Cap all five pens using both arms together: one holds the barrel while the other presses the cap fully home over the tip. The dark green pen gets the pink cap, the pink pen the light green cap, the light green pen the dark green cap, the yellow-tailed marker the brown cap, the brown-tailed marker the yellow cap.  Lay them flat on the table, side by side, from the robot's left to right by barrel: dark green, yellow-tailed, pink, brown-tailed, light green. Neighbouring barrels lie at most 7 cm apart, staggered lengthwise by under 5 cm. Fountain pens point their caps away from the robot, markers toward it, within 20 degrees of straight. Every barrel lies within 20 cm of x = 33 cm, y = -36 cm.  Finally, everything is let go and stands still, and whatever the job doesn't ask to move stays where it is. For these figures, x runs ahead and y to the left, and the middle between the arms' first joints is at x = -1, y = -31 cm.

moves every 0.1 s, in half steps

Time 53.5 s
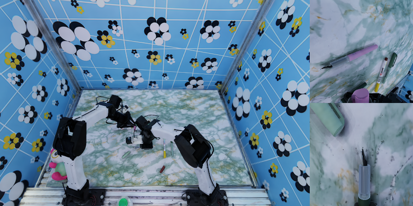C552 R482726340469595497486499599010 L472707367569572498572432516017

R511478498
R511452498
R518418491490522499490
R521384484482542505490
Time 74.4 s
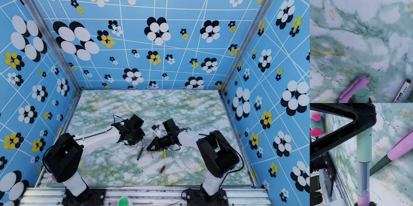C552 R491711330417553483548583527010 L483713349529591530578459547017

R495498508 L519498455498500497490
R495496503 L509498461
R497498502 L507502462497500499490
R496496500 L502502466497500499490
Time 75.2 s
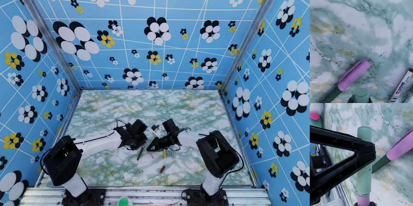C552 R491712330418554482549583528010 L486713343529591530577459549017

R495494508 L512508455491506496490
R495494508 L509506459491506496490
R496494509 L503504472493506497490
R496494509 L499500484496504498490
R495494508 L494496494499504498490
R495494508 L489494505502504499490
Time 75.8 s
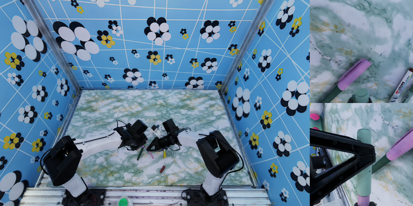C552 R491712330418554483549583528010 L486713344529591530577459549017

R497494507 L486494509
R498496504 L486496509
L489498502
L492498498
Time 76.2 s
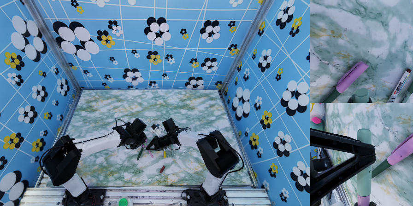C552 R491711331417554484549583527010 L485712345530590530578458547017

R502500496 L493500497
R502500496 L492500495
R502500496 L492500495
R502500496 L492500495
R502500496 L492500495
R502502496 L491500496
R501502494 L492502495
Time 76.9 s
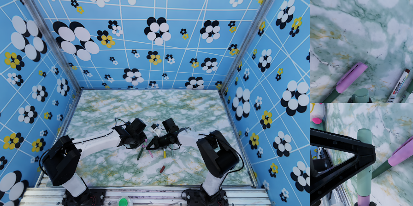C552 R490711331417554484548583528010 L485712345530590531578458547017

R503504493 L494502494
R503504493 L494504494
R503504493 L494504494
R503504493 L494504494
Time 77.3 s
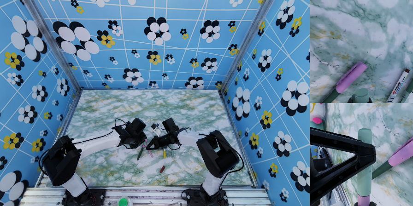C552 R490711331417553484548583528010 L485712345531590531578458547017

R503504493 L494504494
R503504493 L494504494
R503506493 L495504496
R502506496 L495504496
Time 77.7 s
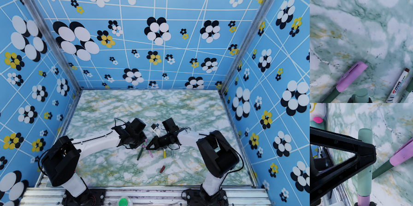C552 R490710331417553484548583528010 L485711345531590531577457547017

R502506496 L495504496
R503506498499500498522 L495506496
R502504499499500498522 L495506496
R503504501499502498517 L496504498
R506506501495506496500 L505492508506498498490
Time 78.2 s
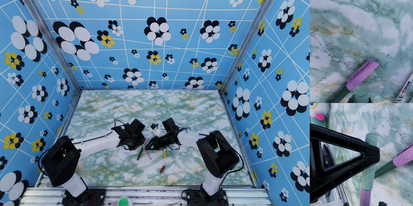C552 R490710331416552483545583532031 L483714343529592527579461548017

R530496495492506495500 L511488514508498497490
R555484489491506494500 L511488514508498497490
R593480475510502486500 L528488522507510507490
R617482461529496479500 L544488532505520516490
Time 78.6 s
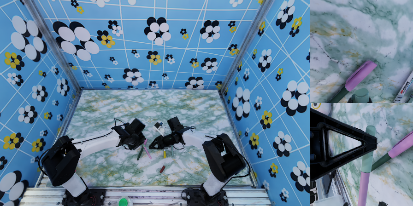C552 R498705331416552487545581538031 L484712344529592528580461547017

R632498454551480465500 L575492547501542535490
R636516461568470450500 L590506545491562553490
R640532466572454438506 L585526536486570563490
R644540466571444429506 L565540520481572567490
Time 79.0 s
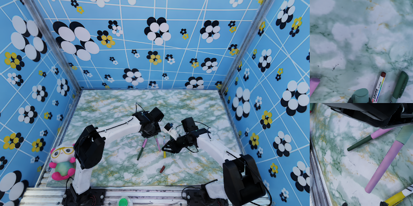C552 R516702328426567500546551572035 L504710357520595523594475522017

R646542465563432424500 L522566498481558559490
R648536468557424421500 L499582487482544549490
R646526472546414423500 L474584474483528537490
R644520473537408424500 L476572480488516526490
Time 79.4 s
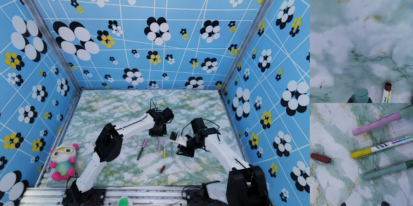C552 R535705327450586505524508597036 L508719357505599514600494503017

R628520471523412431500 L484546486494508516490
R616520467511418439500 L489532490496504512490
R590526467500438451500 L491532489495504510490
R572532471493456462500 L491532489495502510490
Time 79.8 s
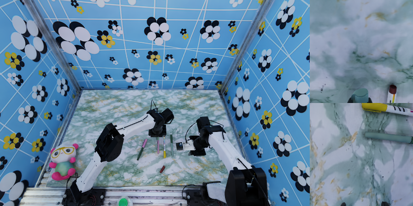C552 R549707326470595503484492598036 L508720357504599513600496501017

R548526475489476471500 L491530489495502510490
R534520476487490480500 L491532489495502510490
R527514476485500484500 L494532490495502508490
R523512476484506486500 L497526492
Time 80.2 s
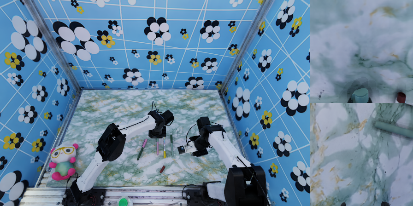C552 R552709326475597502473491596036 L507724357501599512600499500017

R506512468484500486500 L498514494499500503514
R488512463484494486500 L498508497501500502513
R451512453485476488500 L498502497501500502510
R420512441486462490500 L499498498
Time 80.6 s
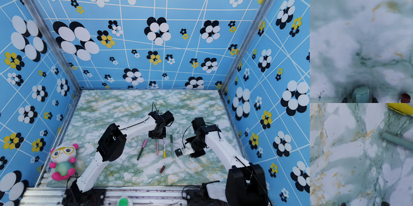C552 R546709323477597498460492591036 L506725356500599511600500500028

R400514435486452490500 L499468498
R395514434488450489500 L499440498
R395514443493450488500 L474418507499520503500
R395508457499454491500 L444406516499540506500
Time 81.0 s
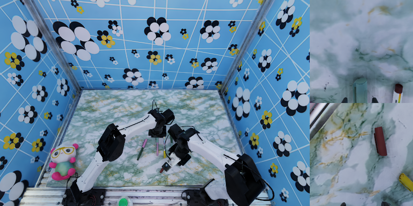C552 R526711312482597486428497570036 L506721356499599511600501495028

R409512472500464493500 L400424521495568510500
R425520479502470492500 L369432533494586509500
R458530489502486492500 L355446537493598507506
R479534497502496492500 L362458535492608503506
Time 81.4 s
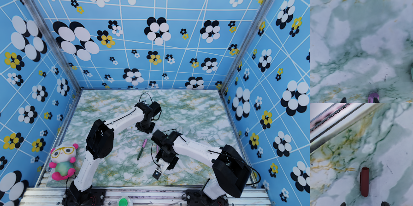C552 R514714308485597483416497554036 L485715361494600506591508459032

R498524504503504493500 L374470532491614501500
R507518503502506492500 L383474532492618495500
R512514497499506491500 L388476536495616492500
R516514495498506489500 L389476534495616489500
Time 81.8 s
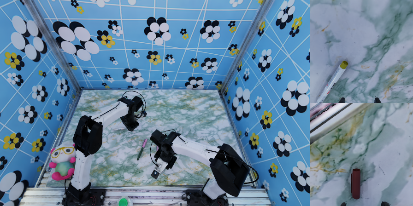C552 R512715309483597485416494553036 L462715366493600499558504419034

R516514492497506488500 L405482534497604488500
R518514491497506488500 L421488529499594487500
R516512492497506488500 L455498519503570486500
R513508494496506490500 L482506509503550486500
